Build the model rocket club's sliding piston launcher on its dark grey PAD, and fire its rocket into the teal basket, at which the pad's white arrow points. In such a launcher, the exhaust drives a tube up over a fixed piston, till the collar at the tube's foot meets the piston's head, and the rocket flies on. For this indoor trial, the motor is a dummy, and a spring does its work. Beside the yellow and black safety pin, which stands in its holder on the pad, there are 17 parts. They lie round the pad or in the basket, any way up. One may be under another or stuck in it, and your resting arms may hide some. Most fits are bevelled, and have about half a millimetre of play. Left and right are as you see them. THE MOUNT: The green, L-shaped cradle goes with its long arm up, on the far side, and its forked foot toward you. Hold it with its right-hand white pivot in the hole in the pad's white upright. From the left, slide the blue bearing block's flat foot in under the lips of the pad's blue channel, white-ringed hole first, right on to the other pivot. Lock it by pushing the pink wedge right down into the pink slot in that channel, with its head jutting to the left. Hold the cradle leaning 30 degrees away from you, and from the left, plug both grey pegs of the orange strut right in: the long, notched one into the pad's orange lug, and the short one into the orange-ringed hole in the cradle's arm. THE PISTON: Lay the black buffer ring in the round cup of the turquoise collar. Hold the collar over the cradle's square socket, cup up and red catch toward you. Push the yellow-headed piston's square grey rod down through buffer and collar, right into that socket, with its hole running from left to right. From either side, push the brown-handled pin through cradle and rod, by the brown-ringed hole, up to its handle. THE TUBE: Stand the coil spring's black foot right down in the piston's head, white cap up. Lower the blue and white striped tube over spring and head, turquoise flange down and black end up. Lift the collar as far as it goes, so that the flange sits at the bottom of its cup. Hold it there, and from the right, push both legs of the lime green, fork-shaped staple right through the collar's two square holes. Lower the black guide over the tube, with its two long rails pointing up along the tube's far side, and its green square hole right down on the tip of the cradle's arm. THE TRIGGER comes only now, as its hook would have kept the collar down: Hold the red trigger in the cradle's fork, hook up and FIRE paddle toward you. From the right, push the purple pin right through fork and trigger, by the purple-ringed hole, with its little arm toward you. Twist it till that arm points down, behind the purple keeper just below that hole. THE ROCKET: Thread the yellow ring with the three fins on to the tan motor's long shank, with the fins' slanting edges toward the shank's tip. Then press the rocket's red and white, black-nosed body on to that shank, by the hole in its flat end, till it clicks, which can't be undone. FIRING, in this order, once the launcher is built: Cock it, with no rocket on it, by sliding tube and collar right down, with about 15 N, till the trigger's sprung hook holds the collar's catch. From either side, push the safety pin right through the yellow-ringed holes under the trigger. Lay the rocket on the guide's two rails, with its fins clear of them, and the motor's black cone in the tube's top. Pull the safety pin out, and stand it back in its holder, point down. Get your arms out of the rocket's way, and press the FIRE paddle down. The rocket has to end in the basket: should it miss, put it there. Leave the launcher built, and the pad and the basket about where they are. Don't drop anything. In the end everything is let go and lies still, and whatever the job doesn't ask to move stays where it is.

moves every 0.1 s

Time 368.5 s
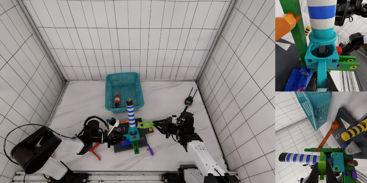C550 R523683347417534545509587452012 L485696331596526507520447417014

L498485507500503499490
L498483508501503499490
L498482508501502498490
L498483507
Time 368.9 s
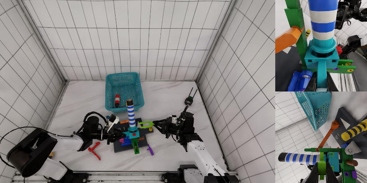C550 R523683347417534545509587452012 L485692334597525505518445418014

L498484507500502499490
L498482508
L498482508500501499490
L497486506
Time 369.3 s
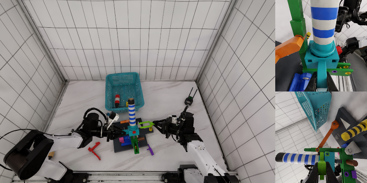C550 R523683347417534545509587452012 L484689335597526503518443420014

L498488504
L498490503503501498490
L499490503503501498490
L499490503504501497490
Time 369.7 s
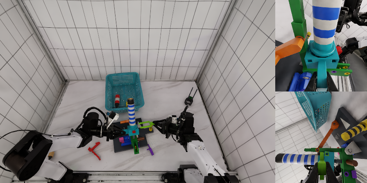C550 R523683347417534545509587452012 L484689336596526503518442420014

L499490503504501497490
L499490503504500497490
L500491503504500498490
L500491502504500498490
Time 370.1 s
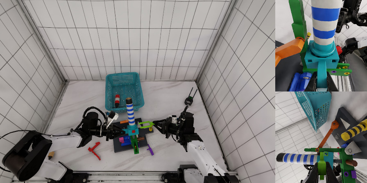C550 R523683347417534545509587452012 L484688336597526503518443420014

L501492502503500498490
L501494501502501498490
L502496501
L502496500
